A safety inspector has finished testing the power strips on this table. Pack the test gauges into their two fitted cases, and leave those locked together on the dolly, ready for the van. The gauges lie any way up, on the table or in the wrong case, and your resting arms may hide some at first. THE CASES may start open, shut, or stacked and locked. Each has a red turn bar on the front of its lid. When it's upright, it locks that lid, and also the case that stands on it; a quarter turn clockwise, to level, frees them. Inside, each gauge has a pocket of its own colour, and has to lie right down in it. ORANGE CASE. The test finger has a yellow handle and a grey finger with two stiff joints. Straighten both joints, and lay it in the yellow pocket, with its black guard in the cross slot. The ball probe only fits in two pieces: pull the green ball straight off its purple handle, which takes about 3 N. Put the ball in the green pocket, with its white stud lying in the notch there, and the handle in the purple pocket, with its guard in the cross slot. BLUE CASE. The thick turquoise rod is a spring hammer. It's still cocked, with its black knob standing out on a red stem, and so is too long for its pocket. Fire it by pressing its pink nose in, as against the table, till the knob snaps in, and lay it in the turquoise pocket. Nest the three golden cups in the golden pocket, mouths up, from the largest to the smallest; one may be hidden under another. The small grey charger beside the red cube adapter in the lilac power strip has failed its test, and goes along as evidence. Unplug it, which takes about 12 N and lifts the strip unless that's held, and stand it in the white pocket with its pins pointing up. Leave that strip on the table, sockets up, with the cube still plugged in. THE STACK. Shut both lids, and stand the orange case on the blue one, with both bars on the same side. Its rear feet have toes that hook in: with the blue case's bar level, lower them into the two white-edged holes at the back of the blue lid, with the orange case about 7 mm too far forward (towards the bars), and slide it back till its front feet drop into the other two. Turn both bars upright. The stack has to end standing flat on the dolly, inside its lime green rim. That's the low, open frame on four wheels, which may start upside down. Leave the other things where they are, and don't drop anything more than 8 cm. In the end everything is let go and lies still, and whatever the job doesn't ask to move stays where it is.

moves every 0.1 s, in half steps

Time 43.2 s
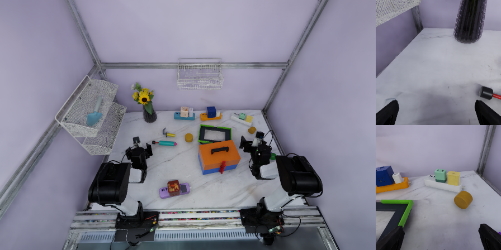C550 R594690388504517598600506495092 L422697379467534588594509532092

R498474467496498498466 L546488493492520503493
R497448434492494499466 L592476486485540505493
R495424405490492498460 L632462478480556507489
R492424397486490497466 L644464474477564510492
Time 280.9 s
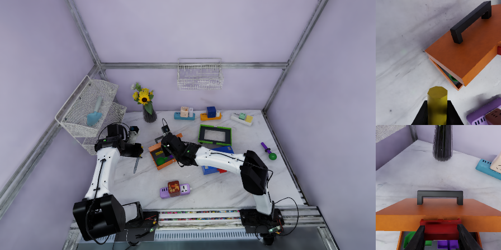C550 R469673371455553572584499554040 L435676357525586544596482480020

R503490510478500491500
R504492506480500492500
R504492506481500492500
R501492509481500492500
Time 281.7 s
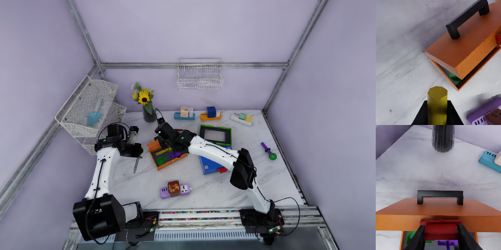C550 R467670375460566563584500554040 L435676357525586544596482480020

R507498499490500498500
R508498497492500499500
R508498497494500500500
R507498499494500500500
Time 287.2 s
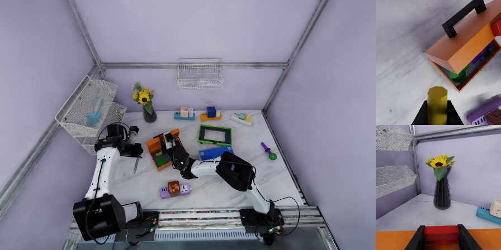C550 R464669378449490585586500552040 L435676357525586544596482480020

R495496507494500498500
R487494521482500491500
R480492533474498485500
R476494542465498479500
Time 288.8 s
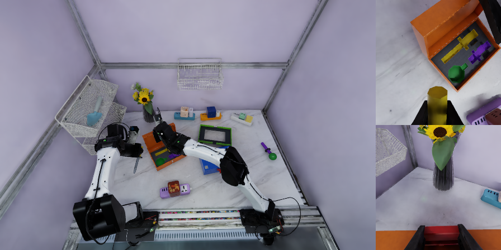C550 R455669393451535580585500552040 L435676357525586544596482480020

R498502506491500496500
hold
hold
hold
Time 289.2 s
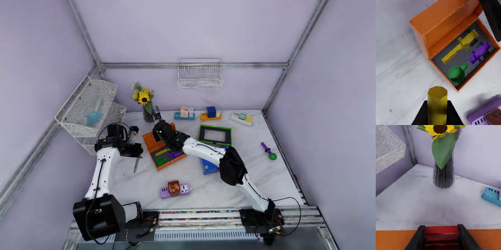C550 R455670393452538579585501552040 L435676357525586544596482480020

hold
R499498502500500500518
R499498502500500500518
R503496497502500501513
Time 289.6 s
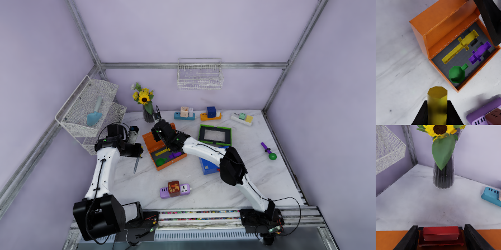C550 R455669393452538579585501552057 L435676357525586544596482480020

R506496491
R521482470
R536462450499500502500
R535440452
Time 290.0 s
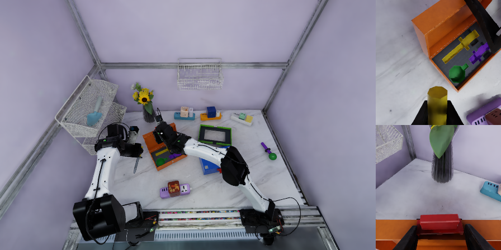C550 R458672391453542577585500552057 L435676357525586544596482480020

R552430452500502504500
R565434453497504503500
R572452456494506500500
R579456459491506501494
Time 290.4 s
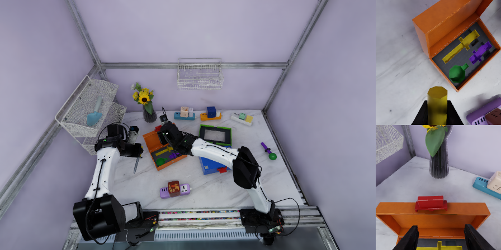C550 R466666384453545576585500552057 L435676357525586544596482480020

R587464462487506499494
R596474461484506496500
R570476472488504497500
R574480476487504499500
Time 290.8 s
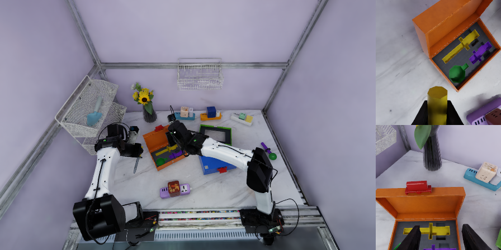C550 R477662380456550574586501550052 L435676357525586544596482480020

R580488474486504497500
R596496466481504494500
R602488468481504494495 L504500502499502502490
R603486471480504496495 L506502500
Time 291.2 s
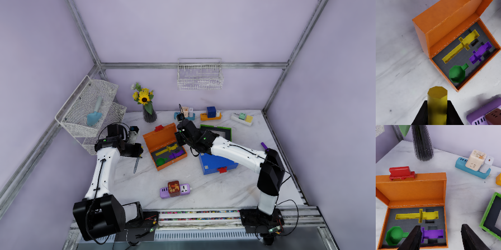C550 R490662377460558571588502548049 L435676357525586544596482480020

R600494472481502494500 L508502501499504502490
R600504472479502494500 L527506502499514508490
R599512473478502491500 L547510506497524512490
R599514475478502491500 L560514507498532516490
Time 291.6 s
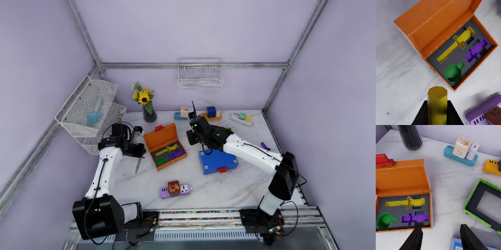C550 R505662376464566566589504545048 L440677357527587541595483473020

R600516478478500491500 L556516510499532519490
R600518478476500490500 L552512515501532520490
R600518478476498490500 L552510517502532520490
R568514476483496493500 L534504518504522517490
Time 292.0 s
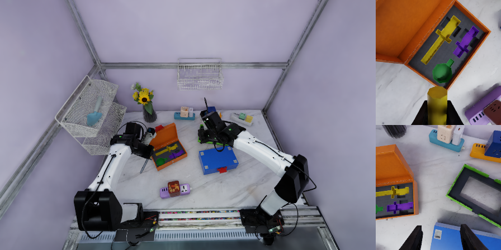C550 R520664377469574559591506540048 L450681357527590533590488458020

R567516473484496491500 L531500525507522516490
R571516473482494491500 L535500531508524518490
R588516475480496490500 L546504536508530518490
R572512477484498491500 L536502528507524516490
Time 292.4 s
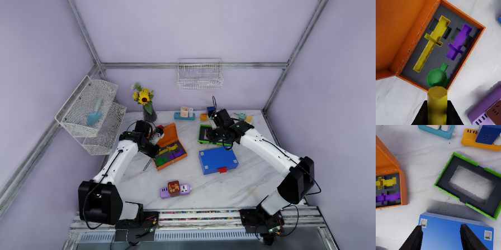C550 R532666377473580553592506538048 L457683359525592529584494446020

R571512475483496493500 L532502533508522516490
R571516473481494492500 L534504538510524517490
R584516474480494492500 L544508546510530519490
R568510476486496492500 L535506536509524515490
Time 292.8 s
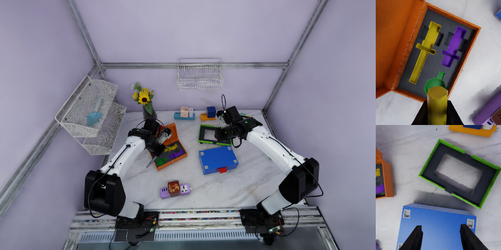C550 R544669377477585546593506535048 L463685362523594526577499436020

R563510472483494493500 L532506539509524515490
R566510471483494493500 L532508543510524517490
R580510472480494492500 L541514553510530519490
R565504479485496494500 L535510542508524516490
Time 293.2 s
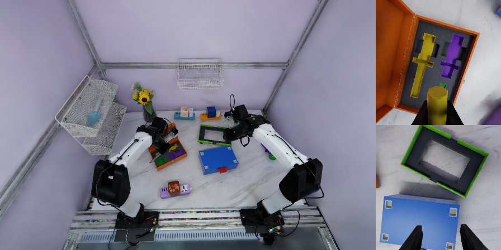C550 R556671376481590539594506533048 L468688367519595525569505428020

R561502477485494494500 L531512541508524516490
R562504480483492493500 L531510545508524516490
R575510481480494492500 L539516553510528519490
R559512483483496493500 L531512541507522514490
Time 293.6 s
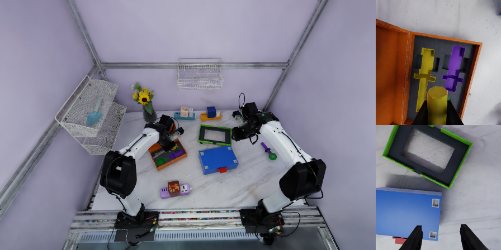C550 R567671376484593534595505531048 L473692372516596524560510421020

R557520482479494494500 L520514536508520512490
R561520482479494494500 L515514538506518511490
R571522484477494493500 L516518545508518512490
R583526486475496492500 L509524547507514509490
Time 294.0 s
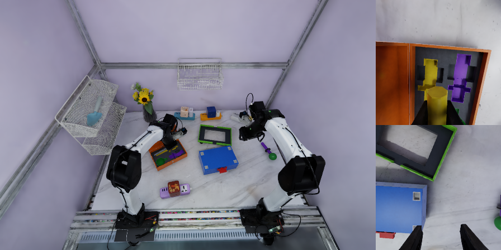C550 R579674376488596526596504529048 L475695377514596523553513416020

R581530487475494492500 L500528541506510507490
R574530489474494494500 L496524542507508505490
R573536491474494494500 L498526538507506505490
R571538494475494492500 L494528536507504503490
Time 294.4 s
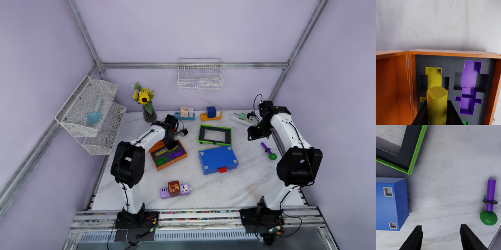C550 R592679378491598516596504527048 L475700380513596523550513414020

R569538496477494493500 L493528532506502502490
R570542498477494493500 L493522523
R571544501478494491500 L494516515
R570546503478494491500 L497512507
